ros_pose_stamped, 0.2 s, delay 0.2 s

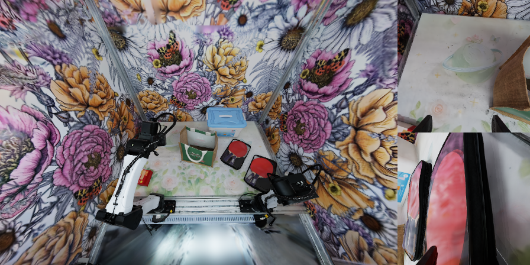R 171 -445 43, 85 14 -51, -36 -55 -75, 47. L 296 288 327, 73 7 -68, 10 -99 0, 56. Camera -138 59 882, 65 -1 -76, -1 -100 0
right_pose: {position: {x: 0.1714, y: -0.4453, z: 0.0431}, orientation: {x: -0.781, y: 0.379, z: -0.407, w: 0.285}}
right_gripper: {position: 0.0470}
left_pose: {position: {x: 0.2962, y: 0.2879, z: 0.3272}, orientation: {x: -0.916, y: -0.048, z: -0.397, w: 0.020}}
left_gripper: {position: 0.0557}

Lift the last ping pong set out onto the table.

right_pose: {position: {x: 0.1561, y: -0.4502, z: 0.0410}, orientation: {x: -0.800, y: 0.376, z: -0.378, w: 0.274}}
right_gripper: {position: 0.0468}
left_pose: {position: {x: 0.2969, y: 0.2870, z: 0.3280}, orientation: {x: -0.915, y: -0.047, z: -0.399, w: 0.019}}
left_gripper: {position: 0.0563}
